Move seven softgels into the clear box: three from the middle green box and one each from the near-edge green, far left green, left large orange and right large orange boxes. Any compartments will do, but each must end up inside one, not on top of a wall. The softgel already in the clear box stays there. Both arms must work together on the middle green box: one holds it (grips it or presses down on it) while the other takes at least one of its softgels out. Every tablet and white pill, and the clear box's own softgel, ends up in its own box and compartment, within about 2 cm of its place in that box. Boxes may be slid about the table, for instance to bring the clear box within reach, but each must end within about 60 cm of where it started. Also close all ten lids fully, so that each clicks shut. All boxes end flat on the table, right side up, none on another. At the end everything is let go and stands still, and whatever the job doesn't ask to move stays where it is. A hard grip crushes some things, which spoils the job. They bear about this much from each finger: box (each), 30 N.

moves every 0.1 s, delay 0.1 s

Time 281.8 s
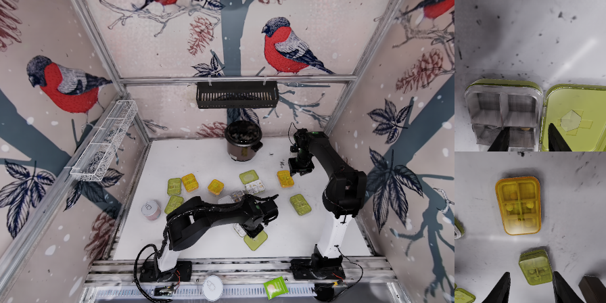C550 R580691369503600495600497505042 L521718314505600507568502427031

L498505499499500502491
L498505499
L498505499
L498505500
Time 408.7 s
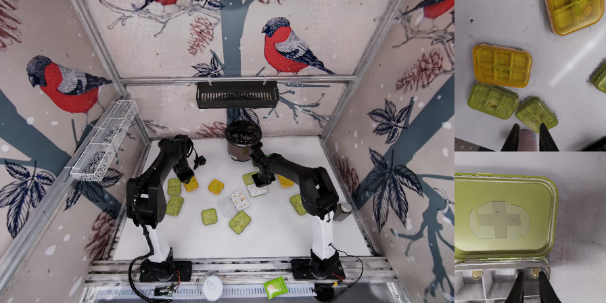C550 R541717369506599512595491529013 L448693362504600496565494424018

R498497502
R499497502
R498497502
R499497502
R500498501
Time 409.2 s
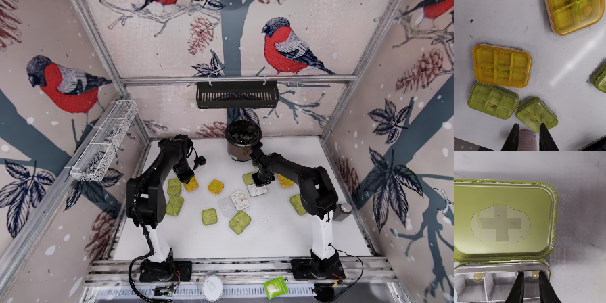C550 R541716370505599512595491529013 L448693362504600496565494424018

hold
hold
hold
hold
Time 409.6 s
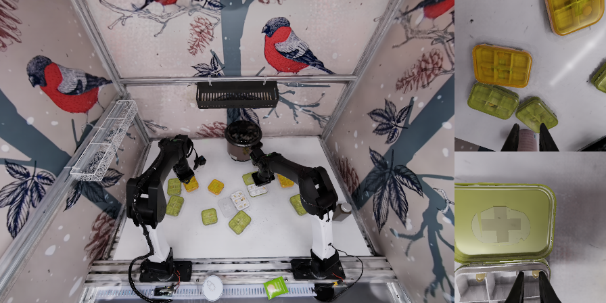C550 R541716370505599512596491528013 L448693362504600496565494424018

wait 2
R502500500
R504500500
R505501500499501499500
R505502499
R504504499
R502506499499500499500
R502507499
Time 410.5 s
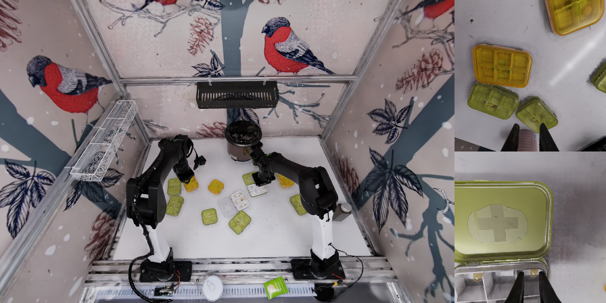C550 R541716370506599512596491528013 L448693362504600496565494424018

R501508499
R502506499
R501505499
R501505499
R502505499
R502506499
R501505499
R501505499
R502505499
R501505499
R501505499
R501505499
R501505499
R501504499
R501504499
R501504499
R501504499
R501504499
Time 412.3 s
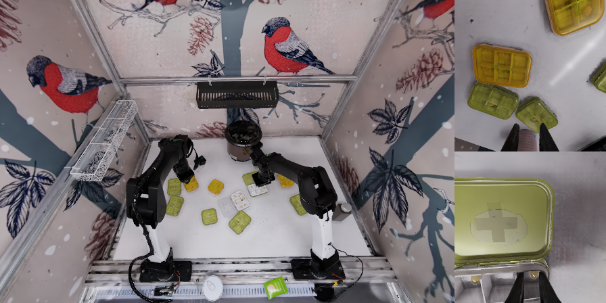C550 R541717370506599511596491528013 L448693362504600496565494424018

R501504499
R501502499
hold
hold
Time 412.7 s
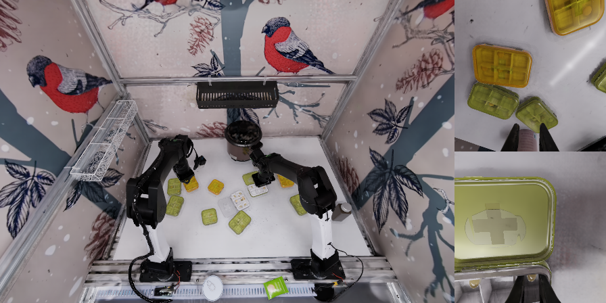C550 R541718370507599511596490528013 L448693362504600496565494424018

hold
R501500499499500499493
R501500499499500499493
R501500498
R501500498
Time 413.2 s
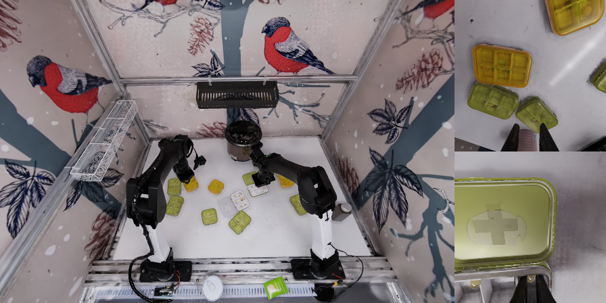C550 R541718370507599511596491528007 L448693362504600496565494424018

R501500498
hold
R500497500
R500495500500500500500
R500489502502500501500
R499482503504500502500
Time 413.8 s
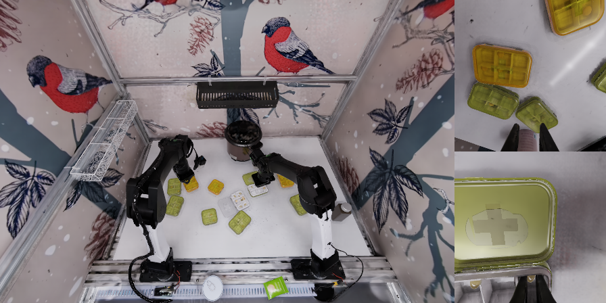C550 R541718370507599511596490528007 L448693362504600496565494424019

R498474505506500503500
R498467506508500504500
R497464506508500504500
R497462506509500505500
R495463506509500505500
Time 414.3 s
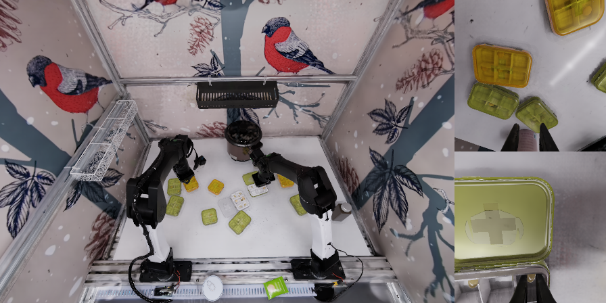C550 R542717370508599512595489528007 L448693362504600496565494424019

R495465507508500506500
R495468506507500505500
R494470506507500505500
R494470506507500505500
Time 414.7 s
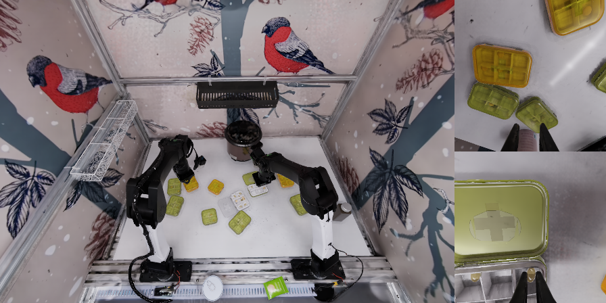C550 R542716370508599512595489528007 L448693362504600496565494424019

R494470506507499506500
R494472506507499505500
R495478505505499505500
R496488503503500503500
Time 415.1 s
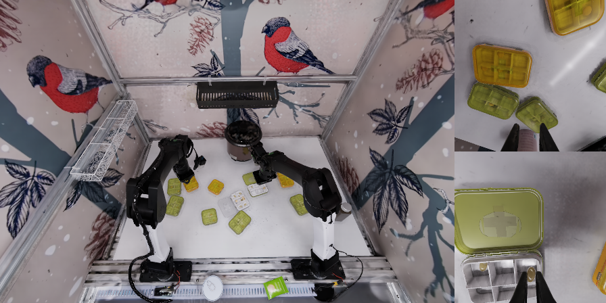C550 R542709371505598518596490527007 L448693362504600496565494424019

R497498501
R497501501
R498501501
R498501501
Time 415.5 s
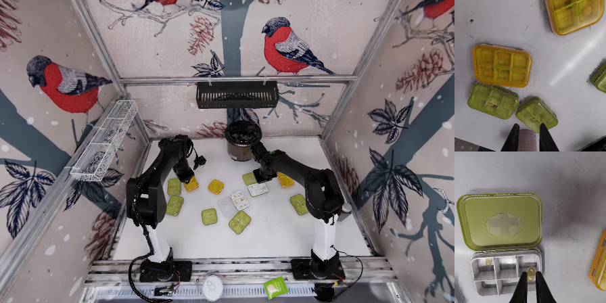C550 R541708371504598518596491527007 L448693362504600496565494424019

R498501501
R499501501
hold
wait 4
R499497500
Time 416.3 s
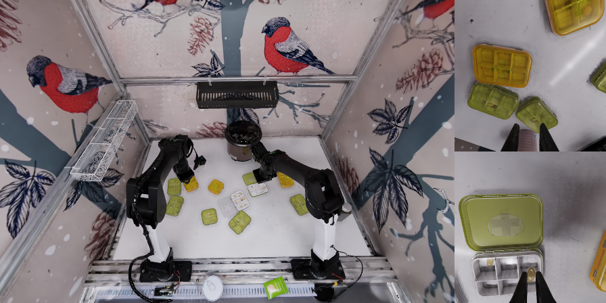C550 R541708371503598519596492527007 L448693362504600496565494424019

R498492498499500500500
R492491491497499500500
R487492483495498500500
R475497466492496500500
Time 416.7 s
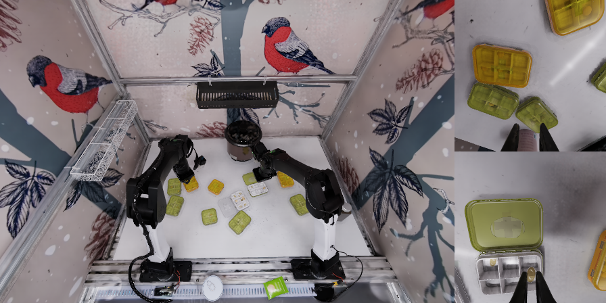C550 R540706371503598519596492527007 L448693362504600496565494424019

R466499453489494500500
R458499443487492500500
R457498438486491499500
R464497445487492499500
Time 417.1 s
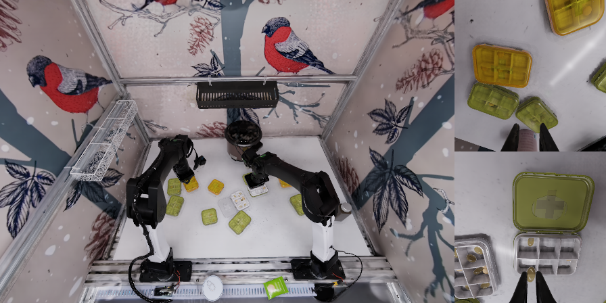C550 R526706357500600510592496538007 L448693362504600496565494424019

R471497453489493498500
R484506466491496497500
R492515474493498496500
R499520483494499496500
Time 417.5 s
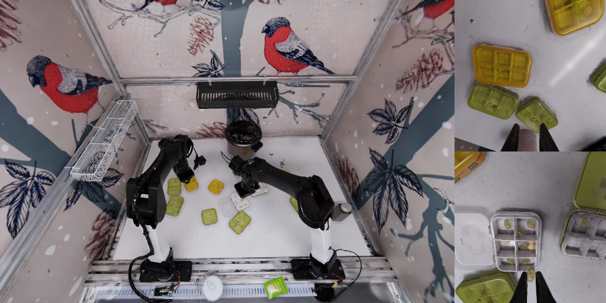C550 R517704347499600504589499545007 L448693362504600496565494424019

R503524487494500496500
R505523489495500496500
R505519491496500496500
R504514493496500497500
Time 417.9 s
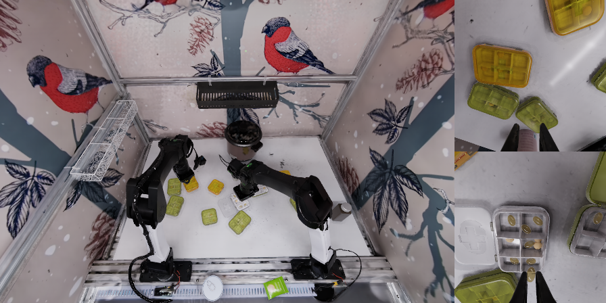C550 R517708345500600503589499546007 L448693362504600496565494424019

R503512493496500497500
R504512493496500497500
R504512493496500496500
R504511493497500497500
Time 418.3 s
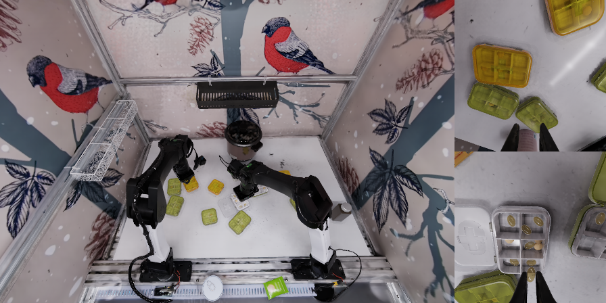C550 R517709345501600502589499546007 L448693362504600496565494424019

R504507494498500497500
R502503496
hold
hold
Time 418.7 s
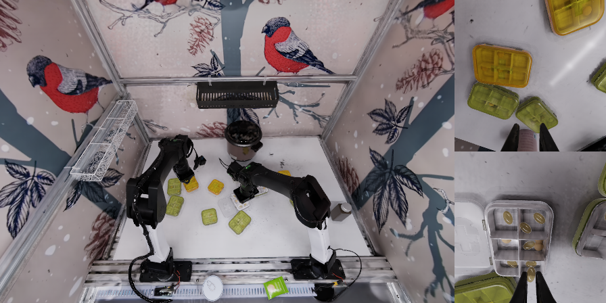C550 R517711344502600500589498546007 L448693362504600496565494424019

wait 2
R500501500499501500500
R500502500
R500504500499502499500
R500505500
R500506499499502499500
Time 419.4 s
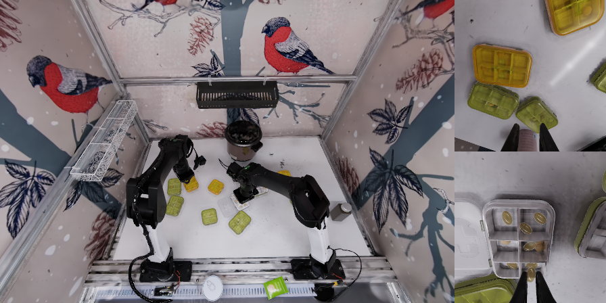C550 R517712343503600499589497545007 L448693362504600496565494424019

R499506499
R499505499499501500500
R499505499
R499504500499501500507
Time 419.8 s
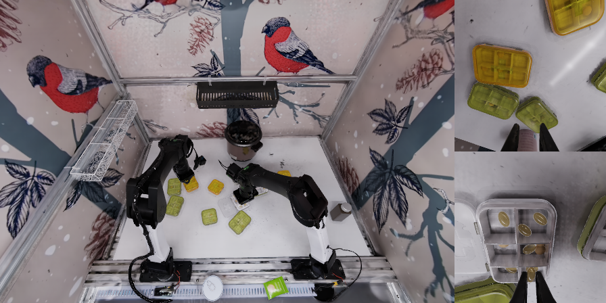C550 R517714343505600498590497544007 L448693362504600496565494424019

R499503500499501500507
R499502500500500500505
hold
R499498501
